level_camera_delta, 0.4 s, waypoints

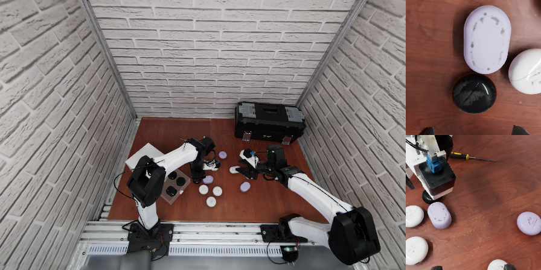R 194 720 388, -78 51 35, 41 1 91, 43. L -15 800 379, 1 100 0, 16 0 -99, 57. Camera 877, 1 78 63, 100 -2 0

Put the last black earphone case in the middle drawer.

R500500500500500500501 L500560498499500501499
